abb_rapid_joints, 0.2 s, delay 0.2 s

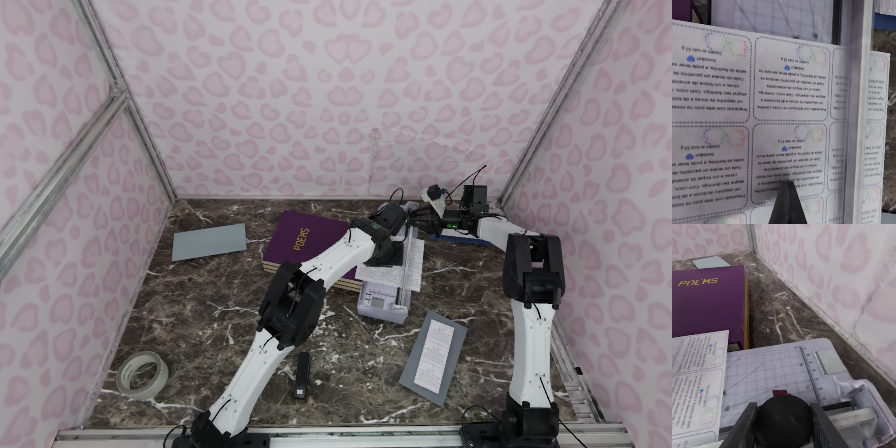R joints -4 140 105 -8 -61 -38, 581 -192 99, 40 85 -34, 90 -44 -2, 38. L joints -42 142 128 -48 3 -31, 437 -99 77, 30 -35 -88, -25 -92 28, 0. Camera -112 101 889, 65 -5 -76, -5 -100 3
T_ROB_R: MoveAbsJ [-4.3,139.9,104.6,-7.6,-60.5,-38.5], vmax, fine, tool0;
T_ROB_R: g_MoveTo 37.9;
T_ROB_L: MoveAbsJ [-42.3,142.2,128.2,-47.8,2.9,-30.6], vmax, fine, tool0;
T_ROB_L: g_MoveTo 0.0;

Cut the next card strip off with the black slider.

T_ROB_R: MoveAbsJ [-1.3,123.1,74.2,12.5,-57.0,-35.0], vmax, fine, tool0;
T_ROB_R: g_MoveTo 32.2;
T_ROB_L: MoveAbsJ [-42.3,143.9,127.4,-50.7,2.8,-30.6], vmax, fine, tool0;
